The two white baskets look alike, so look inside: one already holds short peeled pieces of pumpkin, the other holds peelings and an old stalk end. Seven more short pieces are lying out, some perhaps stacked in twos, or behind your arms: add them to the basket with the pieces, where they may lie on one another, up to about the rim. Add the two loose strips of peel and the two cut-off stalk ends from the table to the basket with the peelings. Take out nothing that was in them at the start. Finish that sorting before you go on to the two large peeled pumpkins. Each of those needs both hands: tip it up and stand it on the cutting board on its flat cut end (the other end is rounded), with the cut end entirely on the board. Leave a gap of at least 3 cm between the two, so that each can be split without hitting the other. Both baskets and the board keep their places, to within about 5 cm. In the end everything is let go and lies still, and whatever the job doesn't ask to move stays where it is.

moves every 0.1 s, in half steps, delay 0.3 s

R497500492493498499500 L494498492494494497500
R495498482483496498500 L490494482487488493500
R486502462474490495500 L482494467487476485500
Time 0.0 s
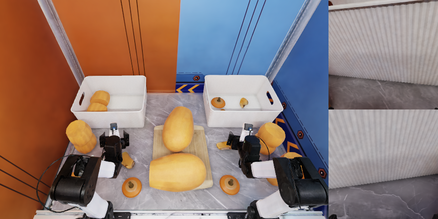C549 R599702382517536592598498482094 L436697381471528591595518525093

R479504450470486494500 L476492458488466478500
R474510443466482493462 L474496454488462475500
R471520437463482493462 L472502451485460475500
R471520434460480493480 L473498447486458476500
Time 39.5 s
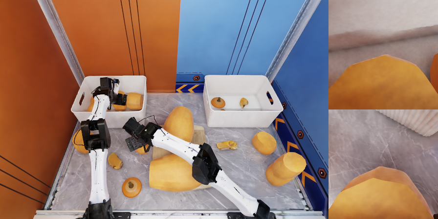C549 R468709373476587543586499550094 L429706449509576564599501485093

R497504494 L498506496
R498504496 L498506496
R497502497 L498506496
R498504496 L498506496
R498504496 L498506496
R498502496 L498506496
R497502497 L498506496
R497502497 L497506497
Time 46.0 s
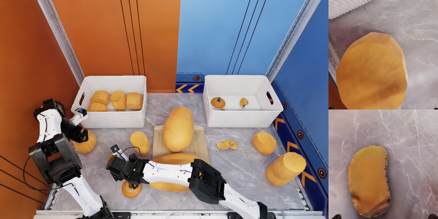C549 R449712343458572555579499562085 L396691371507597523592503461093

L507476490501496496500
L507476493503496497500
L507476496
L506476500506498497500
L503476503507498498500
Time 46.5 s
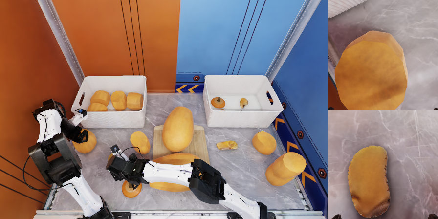C549 R449712343458572555579499562085 L396692370508597523592502461093

L502478504507498501500
L500484506
L500494503
L500502503
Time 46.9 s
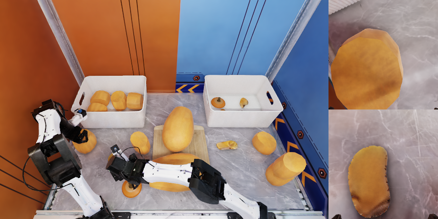C549 R449712343458572555579499562085 L396690369509597523592500462093

L500504503
L501504501
L501504501
L501504501
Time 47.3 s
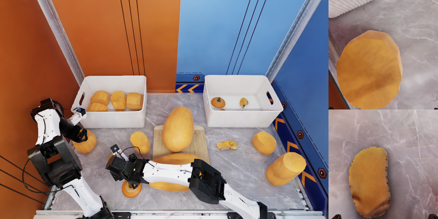C549 R449712343458572555579499562085 L396688370508597525593502462093

L501504501
L500504500
L500504500
L500504500
L500504500
L500504500
L500504500
R496508502 L489512506501502499500
R489514503 L479522511503504500500
R485520505501502499500 L479530516504506498500
R486528506 L479540519503506497500
R487528505 L483546515
R487526505500504497500 L489548512
R482528505499502499500 L499552510
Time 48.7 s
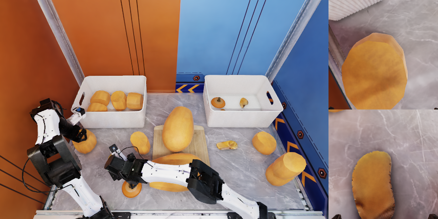C549 R446713344457571556579499561085 L395689371508596527592503462093

R477534504 L506558511
R479538502500498497500 L510562512
R483538501 L509560514
R489532498 L509550514
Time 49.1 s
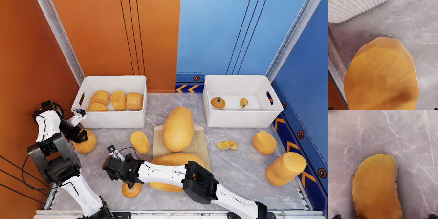C549 R443716345458571556579499561085 L394694373508596528592503461093

R494520503 L509544511497502497500
R499518507 L509540508
R503520511 L509540505
R505522513498500496500 L509542503496502496500
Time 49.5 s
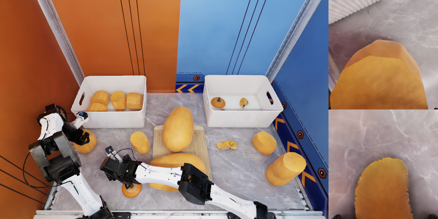C549 R440720346457571556580500561085 L394700374508596528592503461093

R506524511497500494500 L510538501494502497500
R507526510497500494500 L508532500494502497500
R507528510497498494500 L508526500496502496500
R510528507496498493460 L507524498496500496500
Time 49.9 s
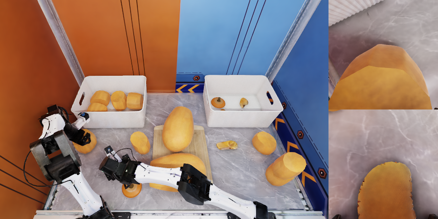C549 R438720347457570557580500561085 L394703375508596528592504460093

R509528505496498493460 L506524497494500497500
R509526505496498493460 L507524496493500496500
R507526501496498493460 L507522496494500497500
R508526500497498494460 L506514497
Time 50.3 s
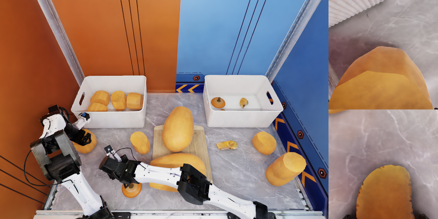C549 R438720348457570557580500560059 L394704376508596528592504460093

R508526500497498494460 L504506496
R508526500497498494460 L504502496
R508522500497498494490 L504502496
R510518498497500494490 L504500496
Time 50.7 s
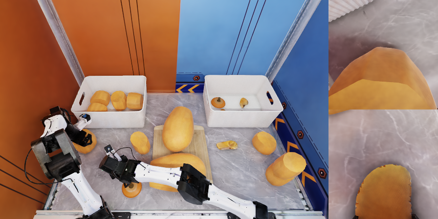C549 R438720348457570557580500560049 L395707376509596527592503460093

R510518498497500494490 L503500497
R510518498497500494490
R510518498497500494490
R510518498497500494490
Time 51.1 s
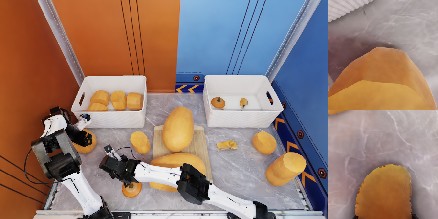C549 R438720349457570557579500561049 L395707376509596527592503460093

R510518498497500494490
R511518500497500494490
R510518498497500494490
R510518498497500494490
R510488501499500499490 L503500500499502499465
R509458503500502500490 L504500498499502499465
R509442503500502503490 L506500500500502497468
R509396503502502507490 L505460494504500496468
R507350501503500511490 L507424490507498496468
R507352501505502513490 L507424490507498496490
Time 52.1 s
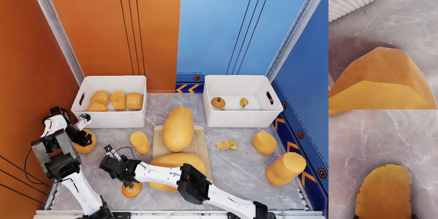C549 R438720349456570557579500561049 L395707376508596527592503460091

R497358503506502517490 L503426497511498497490
R506324511509504522490 L510384504519498504490
R499330510509502525490 L505386513523496505490
R493334510511502527490 L499390518524498506490
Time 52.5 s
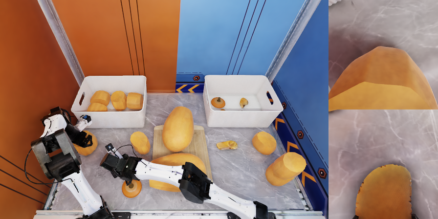C549 R442719348461574554579497561049 L397706372512597521592497460091

R488354507511502527490 L490402529527498509490
R507344510509504522490 L499372527529496510490
R507358507509502520490 L498380528529496510490
R503358508511502521490 L495386528530496509490
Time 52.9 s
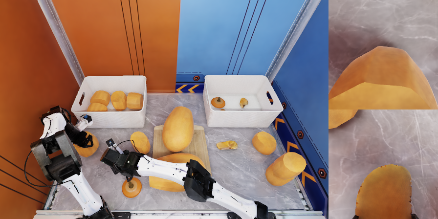C549 R443710350460574554579498561049 L400702369515597517591493460091

R526332525509506522490 L505360530534490510490
R523350519509506520490 L501376528533490509490
R548332531508510518490 L512342531537486510490
R532348524509508520490 L507360531537488510490
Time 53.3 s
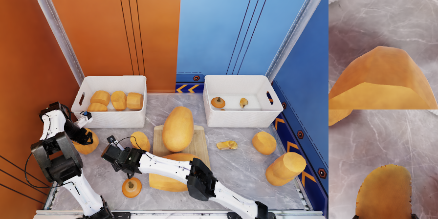C549 R446706351461574554580499560049 L402696369514597518592494460091

R542354526509508517490 L512354536538486509490
R550360528509508517490 L518356539540486507490
R560362532507510512490 L524350544540484507490
R548368525509508517490 L517362540540488507490
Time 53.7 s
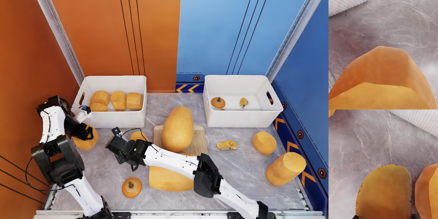C549 R452696355463575555582499557049 L405685370512597522593496464091

R548364531510508518490 L519360548544486508490
R552366529509508517490 L522362556546486507490
R562366533510508515490 L525356567548484507490
R546376524510506515490 L516370559547488508490
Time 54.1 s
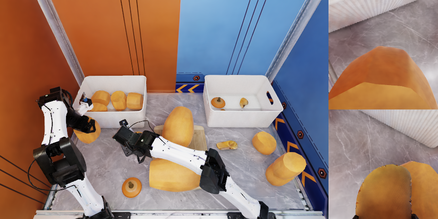C549 R461691361468577555585498552049 L409676374511596526595498468091

R530388515512504517490 L503392547543488507490
R533388514513504515490 L503404555540488504490
R548386525512506514490 L509396575545486504490
R562376531512508514490 L519382597550486505490
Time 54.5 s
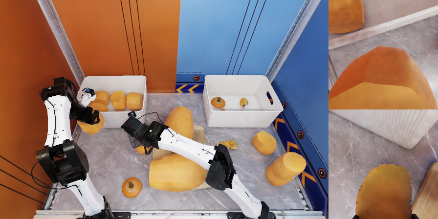C549 R470685367471578556588498548049 L415666380509594534596501471091

R558376532515510517490 L516394591550488505490
R562378533515510517490 L514404596548488504490
R560384529515508514490 L510412597545486504490
R566386535515508514490 L512406613548484504490
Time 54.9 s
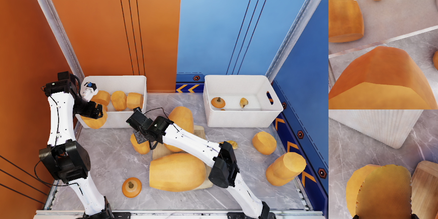C549 R477682371474579555589498545049 L420660385509592539597501475091

R553392525515506514490 L506404602550486505490
R559392528515508514490 L513408600551486504490
R560390529515508514490 L516408603551484504490
R568392533516508512490 L518408618554482504490
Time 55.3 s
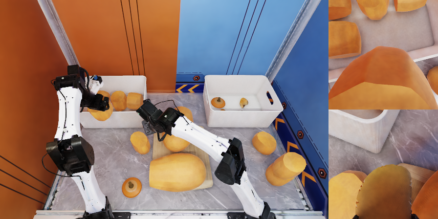C549 R487677377478580556592498540049 L425659395509590543598501478091

R557396526516506512490 L509406610554486504490
R559394528517506514490 L512418604551486504490
R560396526517506514490 L513426600547484503490
R569396532519508512490 L518432607547484503490
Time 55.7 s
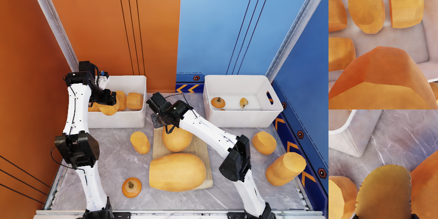C549 R497674384481580557594498534050 L432660404508589545598501482091

R556400525519506512490 L510426600548486504490
R559400528519508512490 L516440586541488503490
R560402526520506511490 L522458579534488502490
R569400532520508511490 L532478580530490500490
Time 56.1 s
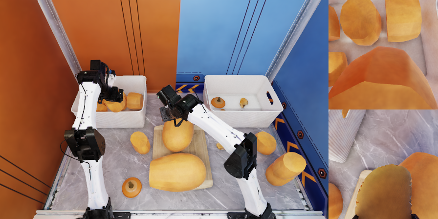C549 R507671390484580557596498529049 L437665412506589546599501486090

R556400525522506512490 L529478571528492499490
R559398528522506512490 L530494556518492498490
R560400526523506511490 L520490546517490499490
R568400533523508511490 L513486539517490502490
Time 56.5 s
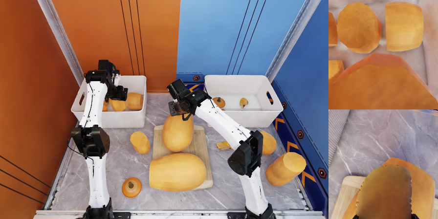C549 R517670396488581558597497524049 L441670417503589545599503489090

R556400525523506511490 L501468537520490502490
R557400526526506510490 L497470533519490504490
R559398528526506510490 L501480528513492504490
R565396533529506510490 L506490525509492503490
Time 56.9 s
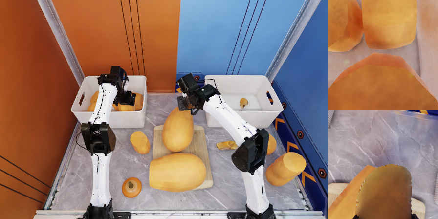C549 R528669403491581558598498519049 L448681418503593537599501489090

R553396528529506510490 L504484523510494501490
R555396532530506509490 L502486521511494502490
R553396534530506509490 L499486521514494502490
R564396540531506510490 L501498523513496501490
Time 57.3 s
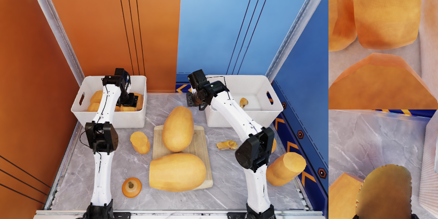C549 R539669408494581559599498514049 L450687419502595532599502490090

R549396535531506510490 L499488524513496501490
R552400541533506509490 L498476526516496501490
R551402542534506507490 L498482526516496501490
R557408551533506506490 L499498524514496500490
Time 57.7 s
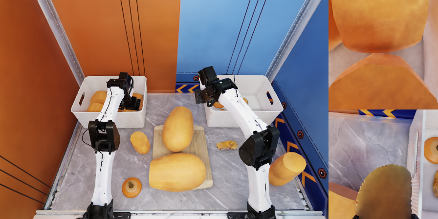C549 R549668413497581559600498508049 L452695419501596529599502490090

R542410542533504506490 L499496524516496501490
R548422548531504505490 L501496523514496500490
R550438549527504503490 L504490525514498500490
R558448555526506502490 L504484525514498500490
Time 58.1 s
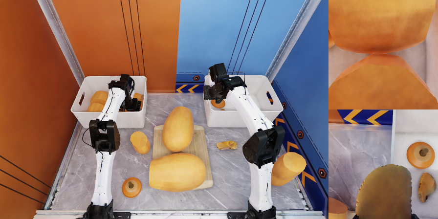C549 R558667417498579561600499504049 L452698419501596528599502490090

R545448548523504502490 L502480524514498500490
R547450549524504501490 L504484523514498500490
R547448549526504502490 L502488521511498500490
R554452553527504501490 L503494520511498500490
